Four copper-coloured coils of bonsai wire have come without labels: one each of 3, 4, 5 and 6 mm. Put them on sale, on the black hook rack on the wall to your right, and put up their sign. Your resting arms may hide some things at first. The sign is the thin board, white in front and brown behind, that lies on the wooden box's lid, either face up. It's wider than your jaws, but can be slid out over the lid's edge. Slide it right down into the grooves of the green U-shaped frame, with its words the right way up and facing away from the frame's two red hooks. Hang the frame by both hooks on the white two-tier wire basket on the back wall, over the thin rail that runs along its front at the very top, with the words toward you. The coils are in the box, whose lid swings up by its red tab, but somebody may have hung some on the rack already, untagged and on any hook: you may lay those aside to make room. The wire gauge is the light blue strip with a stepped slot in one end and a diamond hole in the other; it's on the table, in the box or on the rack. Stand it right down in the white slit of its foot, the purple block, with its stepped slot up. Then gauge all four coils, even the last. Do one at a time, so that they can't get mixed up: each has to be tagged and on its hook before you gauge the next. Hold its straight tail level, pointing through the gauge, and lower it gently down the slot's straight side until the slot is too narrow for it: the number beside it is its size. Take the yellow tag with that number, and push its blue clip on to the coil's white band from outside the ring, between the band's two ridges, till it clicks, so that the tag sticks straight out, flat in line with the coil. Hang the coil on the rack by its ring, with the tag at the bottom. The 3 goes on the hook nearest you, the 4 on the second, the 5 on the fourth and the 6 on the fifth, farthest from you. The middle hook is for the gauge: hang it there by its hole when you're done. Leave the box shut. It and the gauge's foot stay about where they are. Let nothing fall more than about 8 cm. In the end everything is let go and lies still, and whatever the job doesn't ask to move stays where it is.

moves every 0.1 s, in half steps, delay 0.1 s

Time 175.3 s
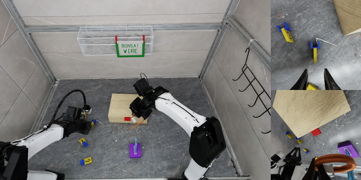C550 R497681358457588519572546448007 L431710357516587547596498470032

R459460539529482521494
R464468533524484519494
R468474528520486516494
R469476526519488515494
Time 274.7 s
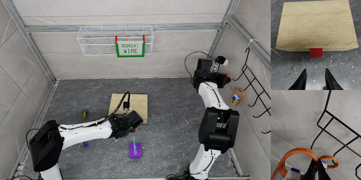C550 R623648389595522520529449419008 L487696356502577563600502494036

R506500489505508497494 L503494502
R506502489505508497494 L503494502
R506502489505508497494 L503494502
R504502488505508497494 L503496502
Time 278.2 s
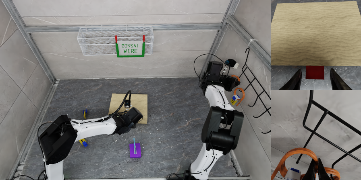C550 R634652386596522516525452416008 L488704366502575566600501495055

R505538517493496502494 L497516495
R505532517495496503494 L498512496
R505528517495496503494 L500504497
R503528515495496503494 L501500498
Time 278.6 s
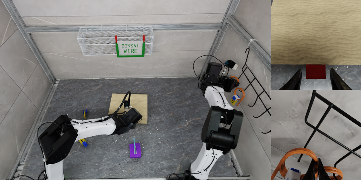C550 R634653386596522516525452416008 L488706365503577564600501495055

R503526515495496503494
R503528515493496502494
R504524514495496503494
R503514510
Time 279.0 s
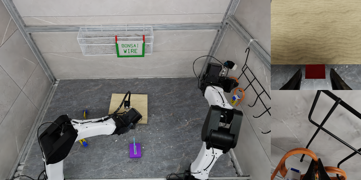C550 R635656387596523517526451417008 L488706365503577564600500495055

R501506506
R502504504
R500504503
R500504503
R500504503
R500504503
R500506503
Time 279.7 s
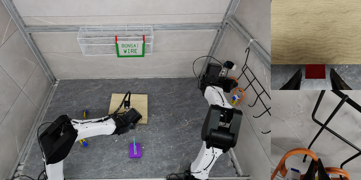C550 R635656388596523518527451417008 L488706365503577564600500495055

R500504500
R500506500
R501506498
R501506498497500500514 L500500500502500501495
R501504498497500500510 L500500500502500501495
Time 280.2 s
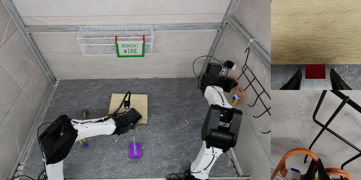C550 R635656388596523518527451417009 L488706365503577564600500495054

R500504497497500500507 L500498500502500501494
R498490496 L500498503502500501494
R495482496505502497500 L500498503502500501494
R495482496505502497500 L500498503502500501494
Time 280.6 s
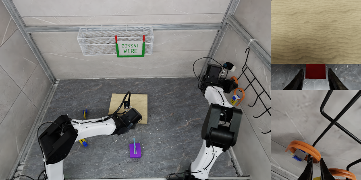C550 R636659388595525518529448419017 L487706365503577564600501495045

R495482496505502497500 L500498503502500501494
R498482496505502497500 L500498503500500500494
R499482494505504497500 L502498501500500500494
R499482494505504497500 L502498501500500500494
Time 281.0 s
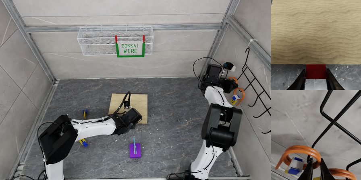C550 R636659388595525517528448419017 L487706365503577564600501495037

R499484494505502497500 L502498501500500500494
R500486497 L502500501500500500494
R498488499 L502500501500500500495
R498492496 L502500501500500500507
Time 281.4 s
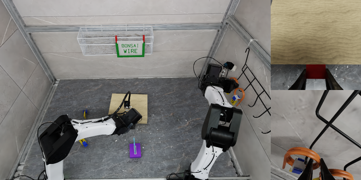C550 R636657388596523517527450418017 L487706365503577564600501495036

R498498499
hold
R498508499
R498508499
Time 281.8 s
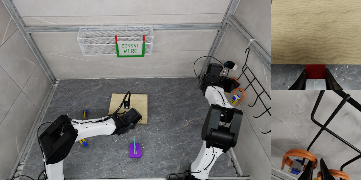C550 R636656387596523517526450417017 L487706365503577564600501495036

R486504499
R473498502
R462496500
R457496496
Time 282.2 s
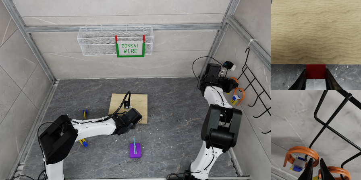C550 R633656388596522518527450418017 L487706365503577564600501495036

R455498492
R456500491
R459502491
R465502490
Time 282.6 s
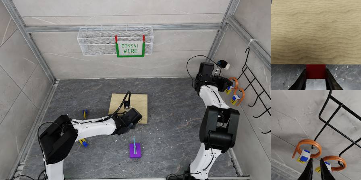C550 R625655389596522519528450418017 L487706365502577564600501495036

R473498489
R480494489
R483492492
R483490492
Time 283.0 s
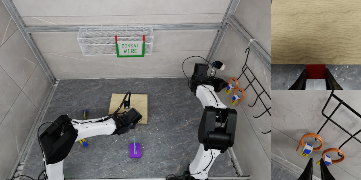C550 R621656388596523518528449419017 L487706365502577564600501495036

R484488495
R482484496
R490482497
R495482496
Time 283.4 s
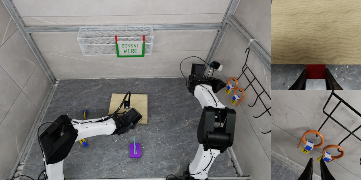C550 R618656388596523518528449419017 L487706365502577564600501495036

R501486496
R501486496
R500486497
R501486496
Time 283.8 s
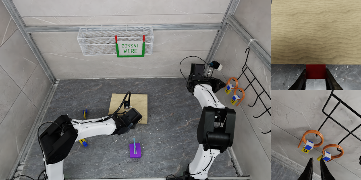C550 R618656387596523518528449419017 L487706365502577564600501495036

R501488498
R501492498
hold
hold
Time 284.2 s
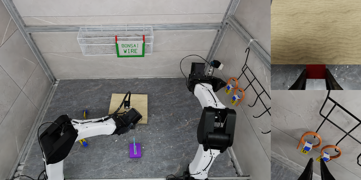C550 R618654387596523517527450418017 L487706365502577564600501495036

hold
hold
R483526499501504511500 L500474503503500500500
R467552497504506521500 L501452506507500501500
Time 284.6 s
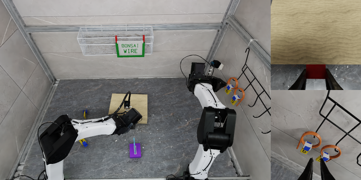C550 R618654387596524516526450417017 L487706365502577564600501495036

R454574494503508528500 L499432507510500500500
R442604492496510538500 L500406516514500498500
R435624489490510545500 L497382526520500498500
R446608488489510540500 L497384526522500495500
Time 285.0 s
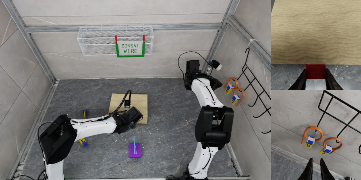C550 R610658387593535515529461412017 L487703366500578563600504495036

R441598478489512543500 L500366536526500493500
R436590475491514547500 L501354547530500491500
R445580479491512541500 L503362548530500491500
R437582476488512544500 L501358560533498488500
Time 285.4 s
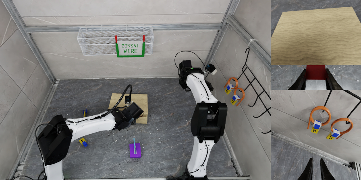C550 R601664386585551513531470410017 L488694368500576565600506493036

R434584473487512546500 L502356568533498488500
R443578478486510540500 L502368565531498486500
R436578478486510543500 L502370575532496485500
R431578478487512546500 L501382580532494485500
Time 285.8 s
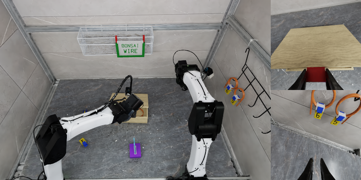C550 R594669384576565511532478408017 L488682374501571571599507491036

R439570480486510540500 L501398570528494484500
R432570479486510543500 L500410574527492486500
R427570476485510544500 L500424577523494487500
R438564479486510540500 L501434567520494488500
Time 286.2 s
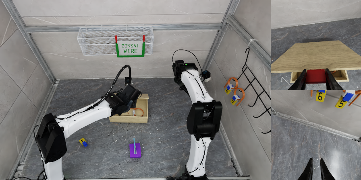C550 R585673383563577510530487406017 L489670384503563577599506492036

R431564478485510542500 L501442572519494489500
R426564477487510546500 L501452572516496492500
R435560479486508540500 L502460562513496493500
R429556477486510543500 L502468568513498493500
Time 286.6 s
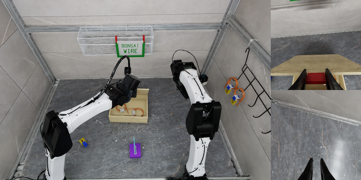C550 R576676382548587509528495404017 L489662396503556583600503495036

R423554475487510546500 L503474571512500494500
R431548474486508540500 L503478564511500493500
R427544473486508543500 L504484569511502493500
R422540469488510547500 L504490572511502496500
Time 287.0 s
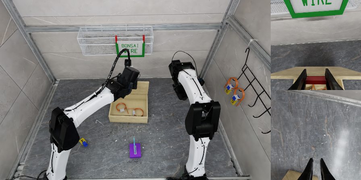C550 R568679381533594508524500403017 L490658407503550586600503495036

R432534469489508540500 L504494562508502496500
R424526468491510544500 L504498557508502496500
R417516470494510549500 L502504545504504498500
R430516473493508541500 L502504532
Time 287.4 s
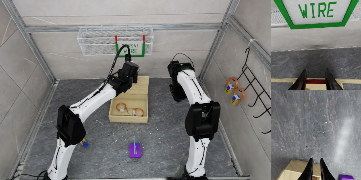C550 R559681379516598508518505402017 L490657417502545589600502496036

R437504473493506538500 L503506525501504498500
R443498475491506534500 L502508517
R446496475491504534500 L502508517
R450492476492504529500 L502508517500502497500
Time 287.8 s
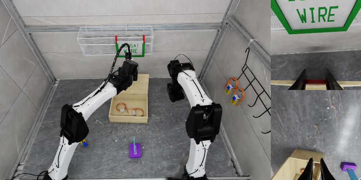C550 R552680378502600509513509401017 L490657421503543590600502496036

R455488477492502527500 L503508512
R463492479492500519500 L502508507
R472498480492498517500 L503508510
R479504481491498511500 L501510511498504499500
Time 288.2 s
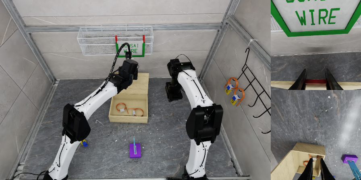C550 R548677377494599510510510401017 L490657423503542591600502496036

R484506482490498510500 L503510512
R486508482491496508500 L503510512498504499500
R486508482491496508500 L502510517
R490508484492496507500 L503510510
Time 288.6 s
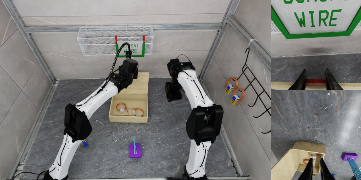C550 R547677377492599509509510401017 L490657426503541591600502496036

R493508487492498504500 L502510504
R497508490494498501500 L502508497
R499508492 L501508496
R500506497 L501508496
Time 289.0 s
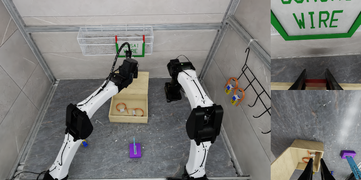C550 R546677376490599507509508401017 L491658427503541591600502496036

R501506498 L501508496
R503504500 L502508497
R502504501 L501508496
L501508496
L500508497
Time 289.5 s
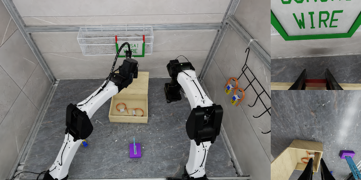C550 R546678375490599506510507401017 L491658427503541591600502496036

L501508496
L499506494
L499506494
L499506494
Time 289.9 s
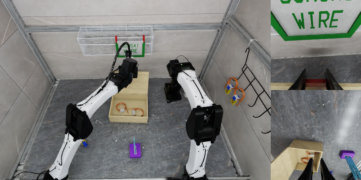C550 R546678375490599506510507401017 L491658427504541591600501495036

L499506494
L499506494499500502520
L499506494499500502520
L498496496502498501513
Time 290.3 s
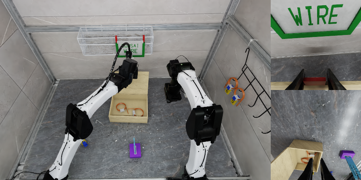C550 R546678375490599506510507401017 L491661427504544590600502495055

L498480499
L496480499
L496480499
L496480499
L496480499
L497482500
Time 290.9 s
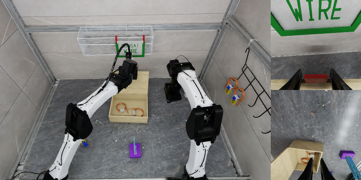C550 R546678375490599506510507401017 L490661427504544590600502495055

L497482500
L499482502
L500482500
L502482501505500497500
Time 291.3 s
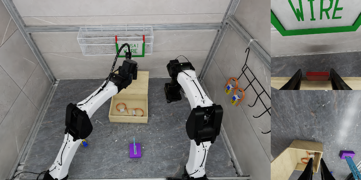C550 R546678375490599506510507401017 L490661427503544590600503495055

L504482501504500495500
L504484501504500495500
L503488502
L503492502
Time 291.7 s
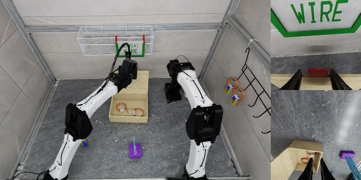C550 R546678375490599506510507401017 L490660427503543590600503495055

L503492502
L503492502
L503492502
hold
hold
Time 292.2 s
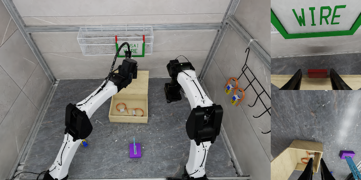C550 R546678375490599506510507401017 L490658427503542591600502495055

L502506501
L502506501
L502506501
L502508501
L502508501
L501494496
L501482493
L500468484
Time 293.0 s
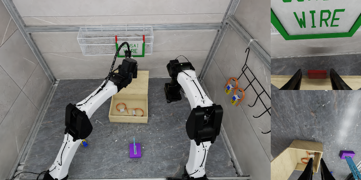C550 R546678375490599506510507401017 L490657427504541591600501496055

L497462478
L493472454493500505500
L489470433492500507500
L486458418495500506500
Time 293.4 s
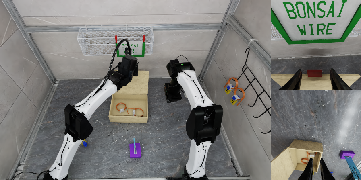C550 R546678375490599506510507401017 L491651422505541591600500494055

L487458433
L478480437488500496500
L470514438476500491500
L464552433460504489500
